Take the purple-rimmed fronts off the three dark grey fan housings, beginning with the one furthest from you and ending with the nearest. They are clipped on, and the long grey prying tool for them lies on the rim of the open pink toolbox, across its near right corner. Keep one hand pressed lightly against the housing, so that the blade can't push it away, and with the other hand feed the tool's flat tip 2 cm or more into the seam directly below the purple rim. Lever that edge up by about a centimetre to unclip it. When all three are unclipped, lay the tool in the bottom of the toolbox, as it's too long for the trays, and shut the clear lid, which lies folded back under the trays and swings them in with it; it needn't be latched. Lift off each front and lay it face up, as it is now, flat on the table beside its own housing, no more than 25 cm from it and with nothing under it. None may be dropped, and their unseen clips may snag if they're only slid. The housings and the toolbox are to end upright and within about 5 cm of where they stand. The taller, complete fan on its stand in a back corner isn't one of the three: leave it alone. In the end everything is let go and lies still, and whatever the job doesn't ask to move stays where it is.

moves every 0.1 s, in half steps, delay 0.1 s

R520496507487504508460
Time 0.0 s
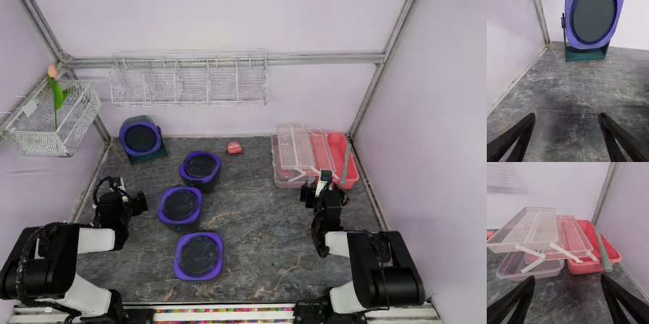C550 R567682382517525595599492485088 L394695376475546585596504527088

R542492514476506515460
R558482523467510520461
R561476526465510526481
R552496521456508529490
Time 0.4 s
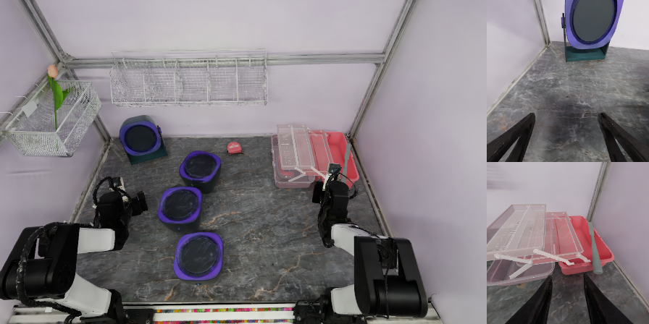C550 R574679385520534592598495480035 L394695376475546585596504527088

R548514516450506533500
R544522518448506533500
R541532519446506532500
R534534518449506531500
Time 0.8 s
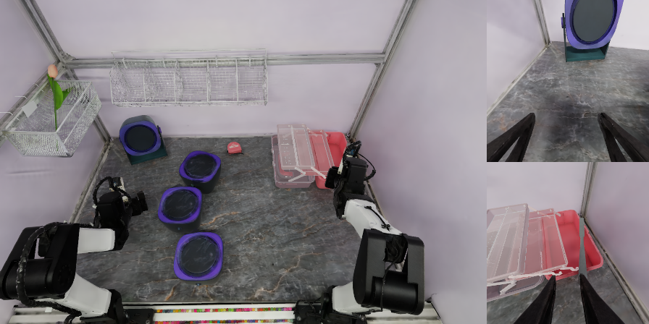C550 R585676391520553582597503474030 L394695376475546585596504527088

R528530513456506529500
R521526508461506525500
R510520500473504520500
R507516500477504518500
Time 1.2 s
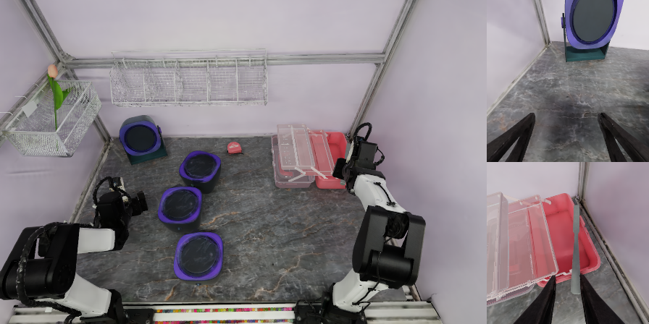C550 R591678395516570570595508470030 L394695376475546585596504527088

R507512500481504516500
R513504510483504512500
R513502510486504512500
R513502510487504510500
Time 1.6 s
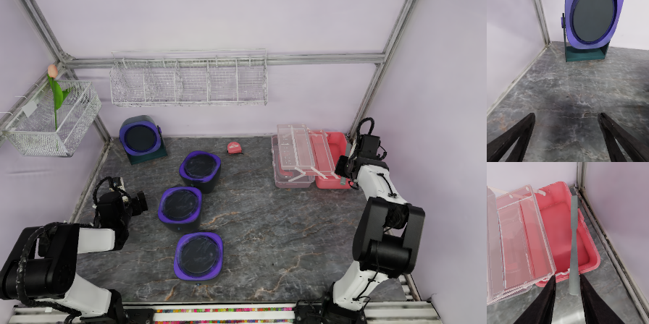C550 R592680396513578562594510467030 L394695376475546585596504527088

R511502508487504510500
R511502508487504510500
R508502506490504510500
R504502501494502508500
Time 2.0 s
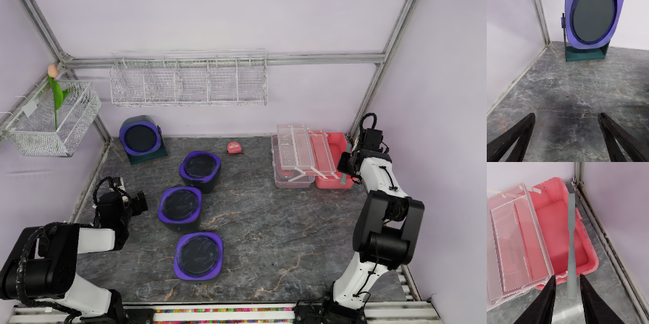C550 R594680397512581558593511466030 L394695376475546585596504527088

R501502498495502506500
hold
hold
R502496504
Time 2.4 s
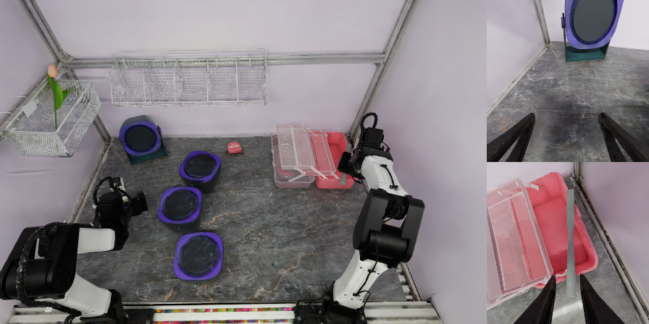C550 R594681397511582556593512465030 L394695376475546585596504527088

R502496504
hold
hold
hold
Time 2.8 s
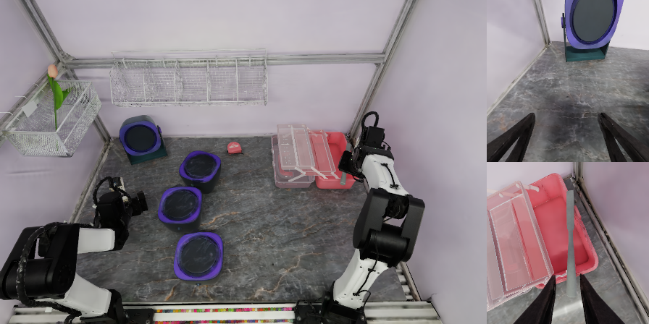C550 R594680397510582556592513464030 L394695376475546585596504527088

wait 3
R508520519
R514536531
R514538531
R512536531
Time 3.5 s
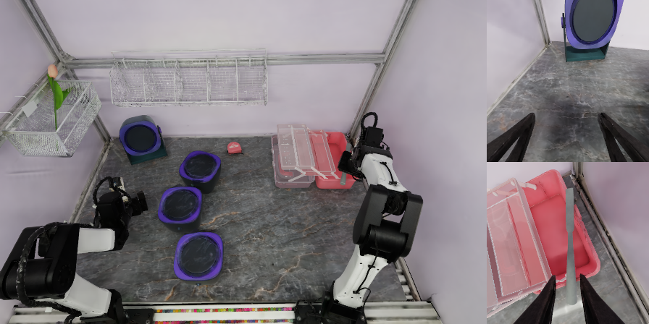C550 R595684399509584554592513464030 L394695376475546585596504527088

R512522531507498498500
R511514536510498497500
R510510530508498496500
R508508526507498498500
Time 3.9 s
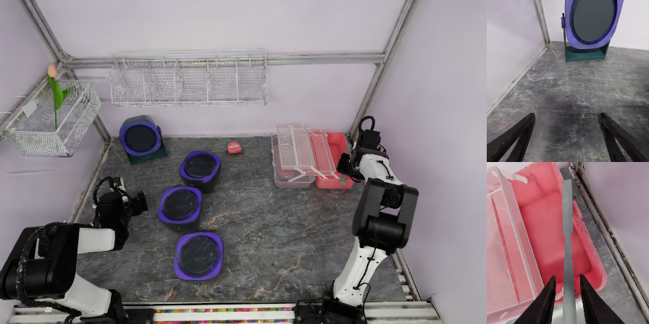C550 R596690402509584554592514464030 L394695376475546585596504527088

R508506523507498498500
R506506522505498496500
R506510519
R506510519
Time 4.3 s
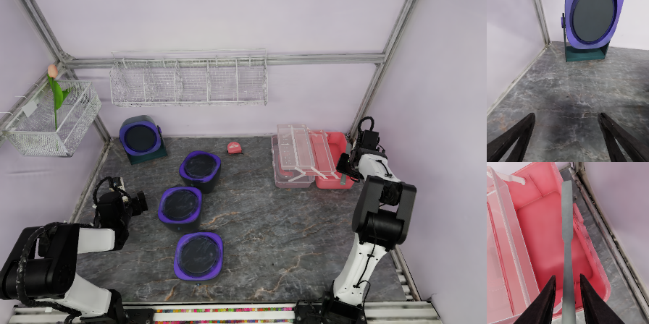C550 R597692405509584554592514464030 L394695376475546585596504527088

R506510519
R505504516
R503500512
R503496510
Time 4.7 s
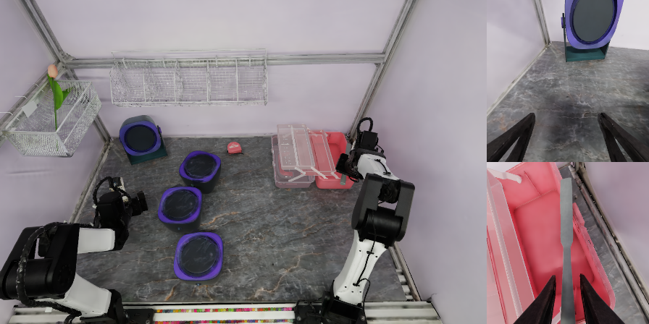C550 R598694406509584554592514464030 L394695376475546585596504527088

R501494508505500496470
R501496508505500496470
R501496508504498498487
R502498504502500497487
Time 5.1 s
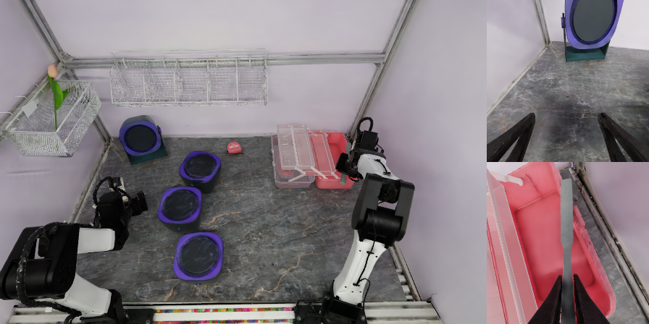C550 R598694407509583555592514464013 L394695376475546585596504527088

R500500503501500498487
hold
hold
hold
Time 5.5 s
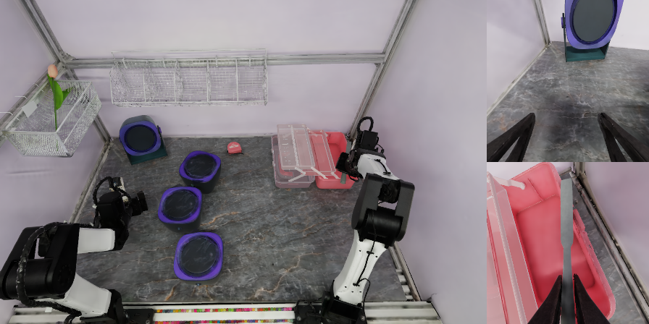C550 R598693408509582556592514464013 L394695376475546585596504527088

hold
R500504497
R500504497
R500504497
R500504497
R500502497
R500504497
R500504497
R500504497
R498502499
R498504499
R500502497
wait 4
R498472496 L516498515496514492460
R495442494 L533494530491526486460
R484416485500490500490 L543490543488536479460
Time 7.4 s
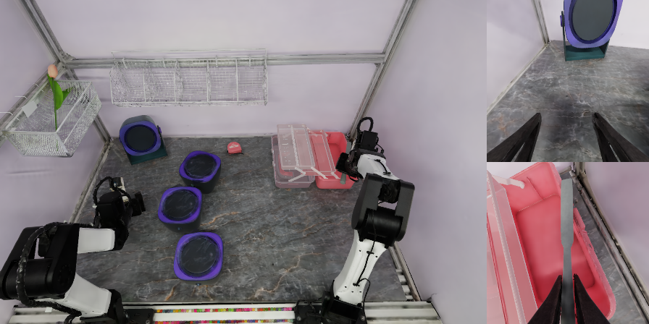C550 R598694407509583555592514464013 L395696376477548585597503525060

R476386485504480498490 L551486549487542478460
R478392486507480498490 L544498531487534480468
R462388481508468499490 L548510523484536481488
R446394475507460500490 L549516522480538480500
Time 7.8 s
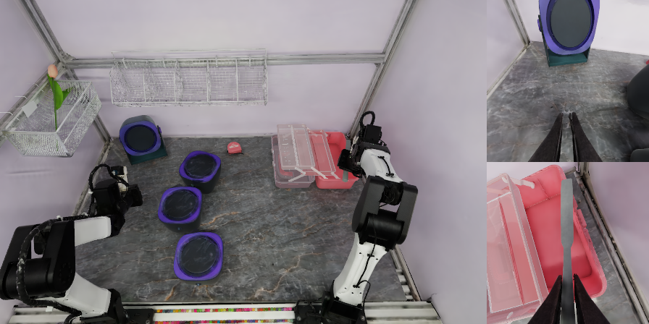C550 R596686405506584554594513469013 L400692383496552586599493509007

R449410474504462501490 L540510523485534484500
R434418471506456502490 L546500529486538482500
R418424469506450502490 L550500530484542481500
R426436475506458502490 L542502524486534485500
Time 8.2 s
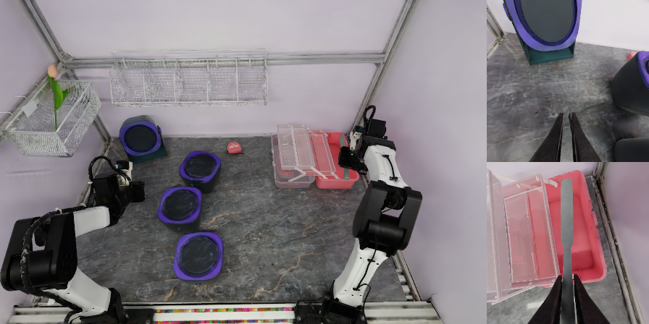C550 R591679401497585553598513485013 L405693388513557581599484495007

R415446473508456503490 L543502523488534483500
R409454471508454503490 L547504518486536482500
R417458470508458503490 L540502520488534483500
R408464466505456504490 L540498523487536480500
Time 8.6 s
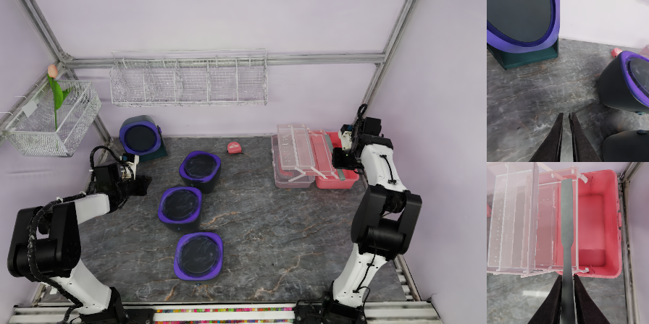C550 R580675398486585551599514504013 L411692393530560574595475481007

R405468463504454505490 L544498521486538479500
R415470463504460505490 L541500519486534482500
R409470461504456505490 L545500517487536480500
R405470456504454505490 L548500516486540479500
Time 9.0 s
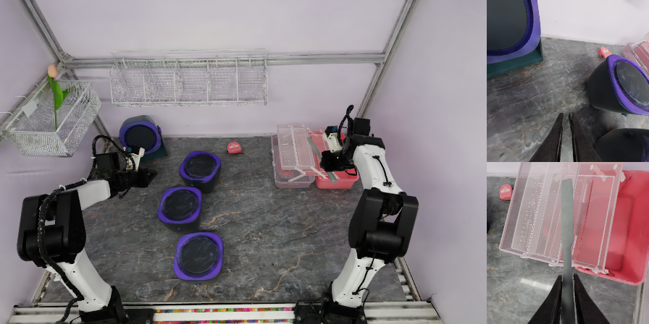C550 R569675395476585547596514523013 L415691398545560566589466470007

R415470461504458505490 L545500514487536480500
R409470459502456507490 L546500515487538480500
R408470456502454507490 L553500510484540478500
R417470457502460507490 L547500511486536479500
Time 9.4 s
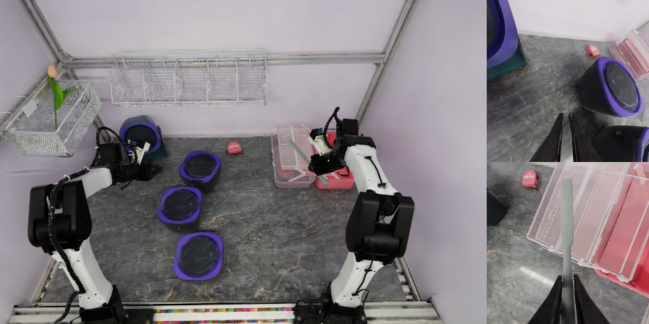C550 R557675391467585541590515541013 L420690403559559555581457459007

R411468455504458508490 L548500509486538479500
R408468453504456508490 L556500505484540475500
R417468457504460508490 L552500504485538476500
R413474457501456508490 L555500504484540475500
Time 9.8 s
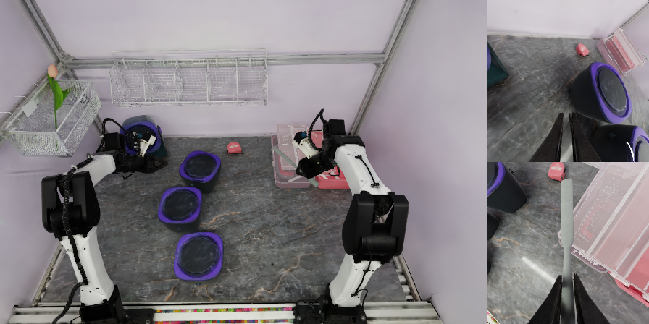C550 R546674387459585533580516557013 L424689409571556543570449450007

R409478459501454508490 L556498502479542474500
R424478465501460508490 L548498499482536477500
R418488476501458508490 L539502482484526481500
R416500482501456508490 L528506463484516485500
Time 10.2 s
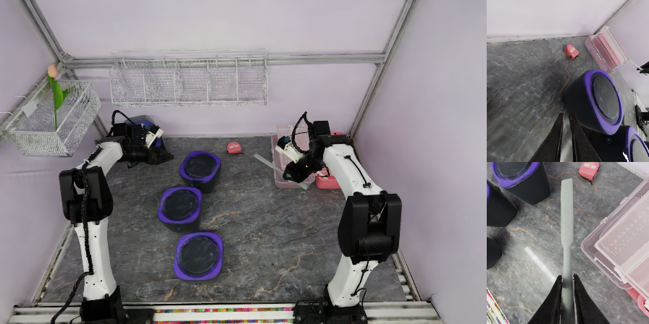C550 R534674382453585525567516572013 L429688415581552529558443442007

R422504487500460507490 L519502472488510489500
R422512487498458509490 L515500484494508491500
R429510491498460509490 L514500488496508492500
R436508495498464509490 L513500490497506490500
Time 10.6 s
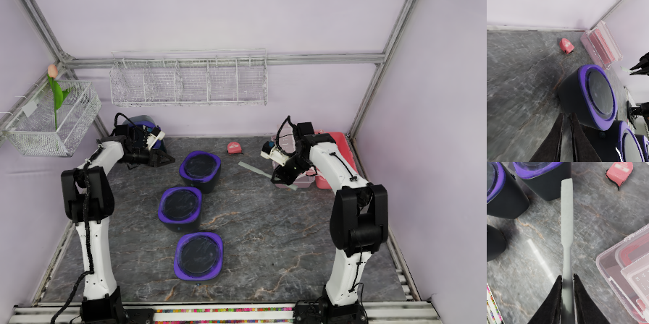C550 R524679381449585515553517583013 L431688412583551524555439443007

R446512495498472509490 L512500494498506493500
R459510494498480509490 L509504494498504496500
R467506498500486510490 L505506496
R472504501500488510490
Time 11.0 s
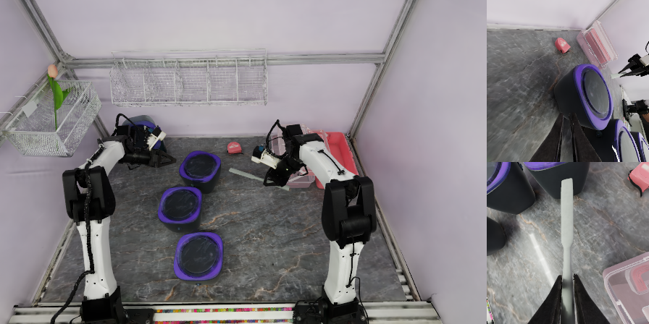C550 R518684382448585507542518589013 L432688411585549522551437442007

R472502501500490510490
R471500498498490509490
R471498498501492508490
R471496498501492508490
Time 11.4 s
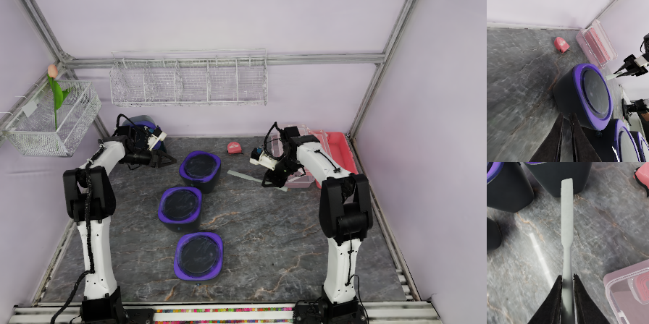C550 R517687383447585506540518590013 L432688411585548521551436442007

R473496500500492510490
R476498495497492508490
R479496494497494508490
R480488493498494509490
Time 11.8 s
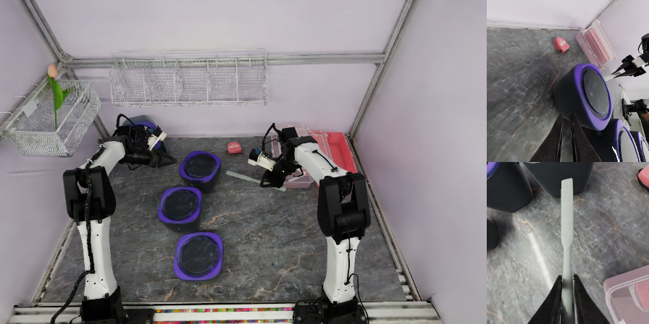C550 R516689384447585506539518590013 L432688411585548521551436442007

R480482493498494509490
R480482493498494509490
R482482491498494509490
R483484492498496506490
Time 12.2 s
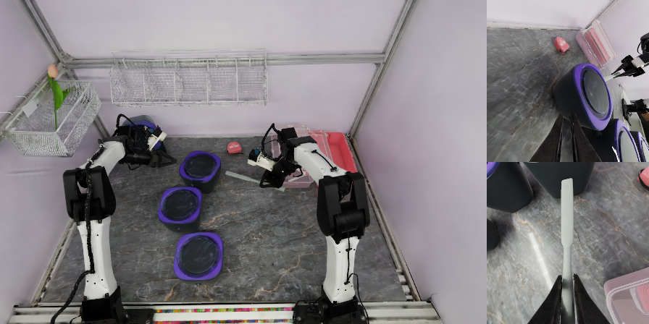C550 R515689384446584506538518591013 L432688411585548521551436442007

R488490493
R494494495
R500498497
hold
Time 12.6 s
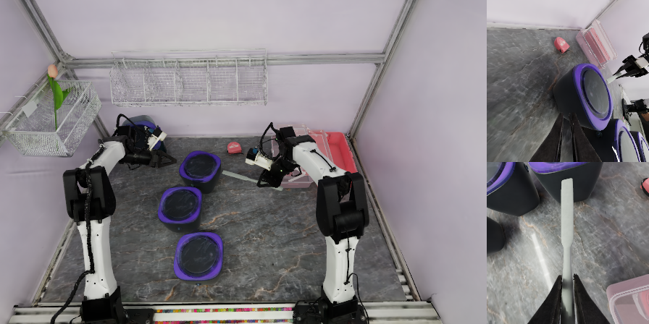C550 R513687383444583504536520591013 L432688411585548521551436442007

hold
hold
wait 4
R495504506 L507502500
R490508510499502502490 L514506501
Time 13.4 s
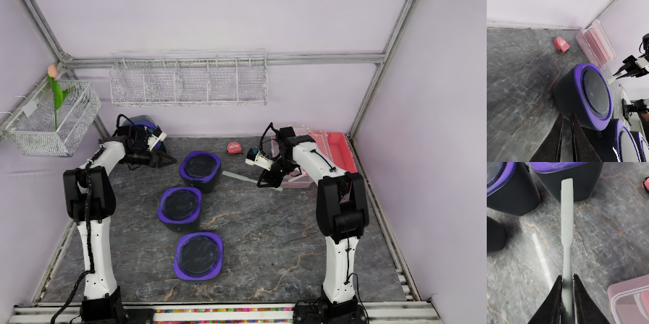C550 R513687383444583504536520591013 L432689411585548521551436442007

R488510513 L519508502
R483512512499504502490 L522504504
R483510510 L521498506
R485506506 L518494506
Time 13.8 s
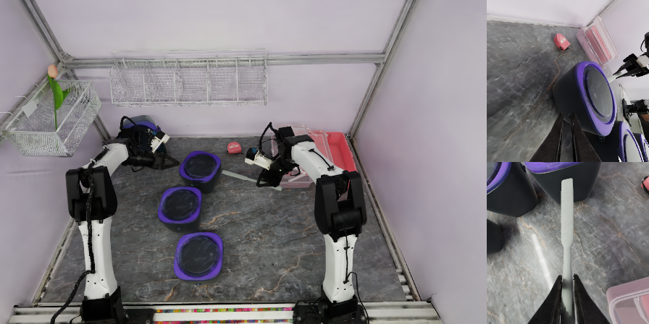C550 R512689384444583504536521591013 L435691410585548520550435443007

R489504504 L516494505
R492504504 L516492505
R493504502 L511488506
R493504502 L506482505
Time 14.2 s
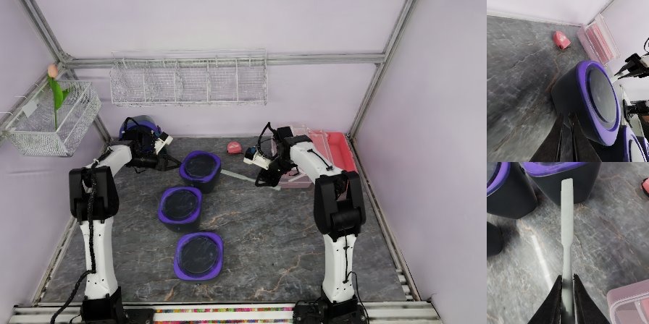C550 R511689385444583504537520591013 L437694410585549520550435443007

R493504502 L502480507
R494504501 L501480506
R497502500 L500480503
L500480503
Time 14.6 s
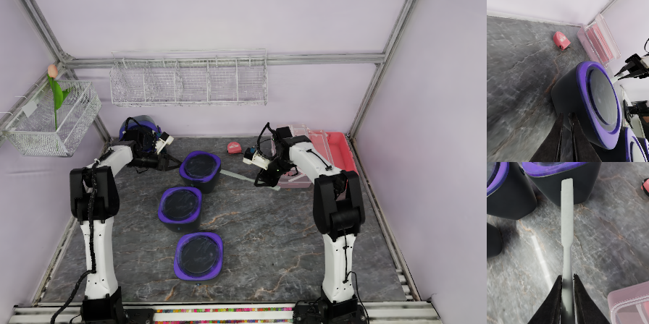C550 R510689385444582504537520591013 L438694411585549520551435443007

L500480503
L500480503
L502480501
L502482501
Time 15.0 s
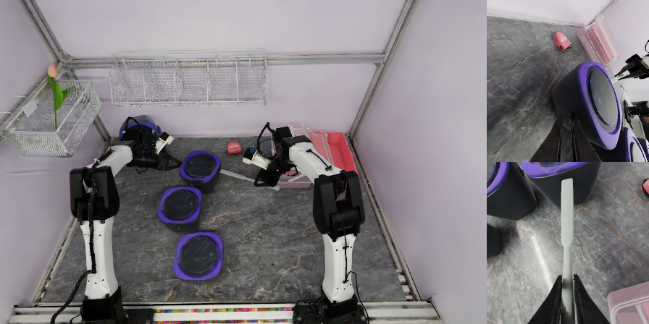C550 R510689385444582505537520591013 L438693411585549521551435443007

L502486501
L502494501
hold
L500504500
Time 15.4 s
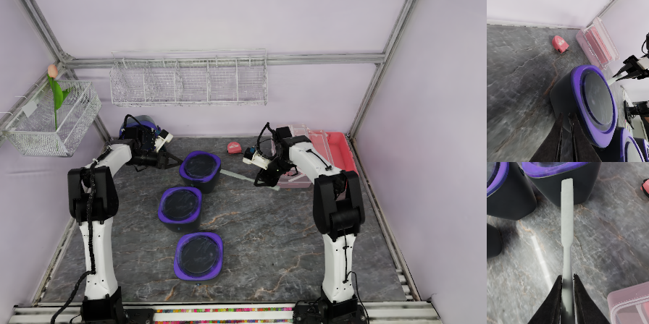C550 R510689385443582505537520591013 L438691411585549522551437442007

L500504500
L500504500
L500504500
L500504500
hold
L500504500
hold
L500504500
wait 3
R494500495499498502490
R488500493
R483500490500496500490
R483502490
R486502492
R494502495
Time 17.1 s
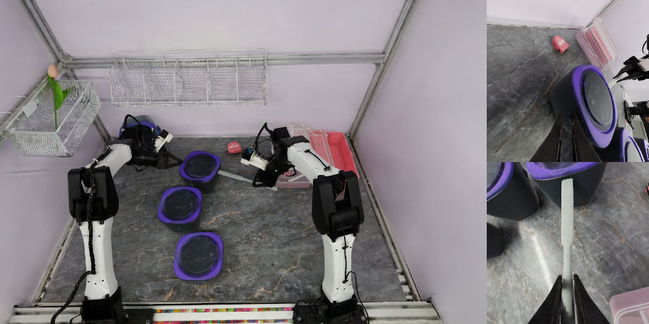C550 R508689384443582504535521591013 L438691411585549522551437442007

hold
hold
R500500500
R499496502
R496492505503500500490
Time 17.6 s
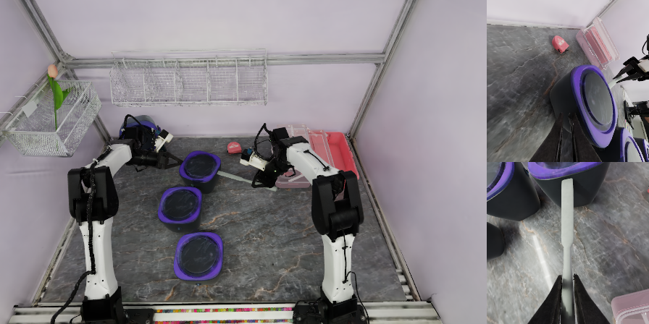C550 R508689384443582503535521591013 L438691411585549522551437442007

R498490506
R497488508504500501490
R497484510
R497486510
R497486510
R496486509
R497486508
R497488508
R498490506
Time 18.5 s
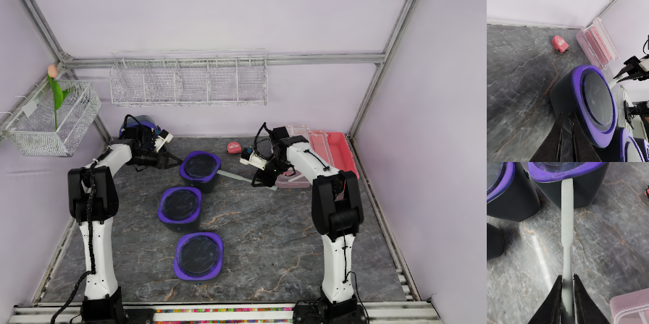C550 R508688385443582504535520591013 L438691411585549522551437442007

R498496503
hold
hold
hold
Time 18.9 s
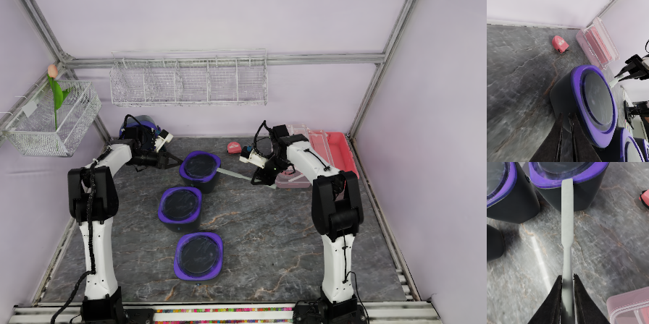C550 R507687385442582505535519592013 L438691411585549522551437442007

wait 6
R510502497
R515500496497502498490
R518500496
R517506498
R515510504
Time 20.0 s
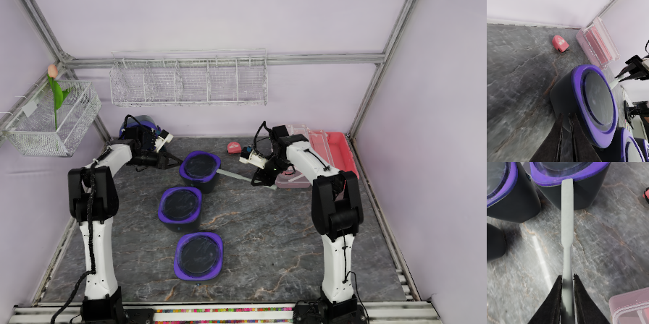C550 R507687384443582504535520591013 L438691411585549521551437442007

R512516507
R514518508
R512516507
R512512507
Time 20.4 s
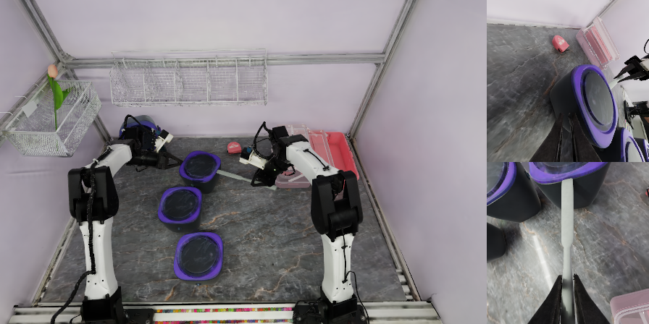C550 R508688384443582503535521591013 L438691411585549521551437442007

R514510505
R514508505
R514508505
R512510504
R507508500
